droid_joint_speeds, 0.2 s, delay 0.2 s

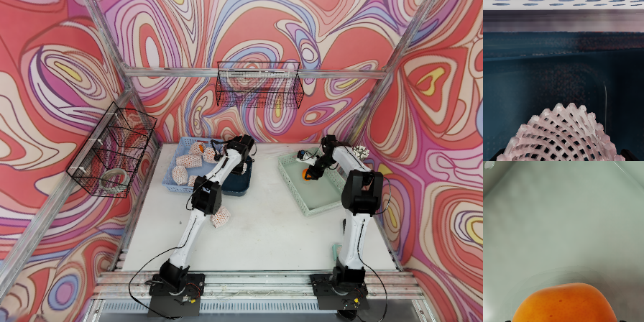R joints -4 131 111 -61 -17 -62, 483 -283 59, 18 29 -94, 86 -51 1, 63. L joints -27 153 148 -68 -20 -105, 536 98 50, 39 18 -90, 92 -18 36, 68. Camera -116 64 882, 64 0 -77, 0 -100 0

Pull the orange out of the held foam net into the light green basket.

[0.01, 0.01, 0.02, -0.02, 0.01, 0.02, 0.10, 0.00, 0.02, 0.05, -0.06, 0.01, 0.00, 0.10]
